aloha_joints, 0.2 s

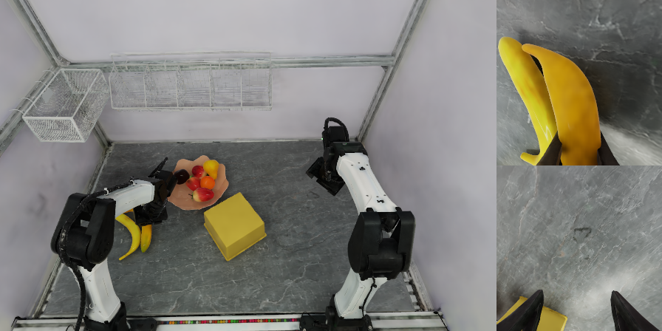R joints 0 101 90 -60 0 43, 399 -307 165, 31 0 -95, -65 -73 -21, 66. L joints -15 111 70 -51 -29 -36, 340 300 33, 9 47 -88, 38 -83 -41, 25. Camera -116 -58 892, 63 -1 -77, -2 -100 -1
[-0.255, 1.940, 1.222, -0.889, -0.499, -0.637, 0.26, 0.004, 1.757, 1.564, -1.052, 0.007, 0.743, 0.69]

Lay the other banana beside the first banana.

[-0.242, 1.953, 1.213, -0.864, -0.473, -0.641, 0.22, 0.004, 1.757, 1.564, -1.052, 0.007, 0.743, 0.68]
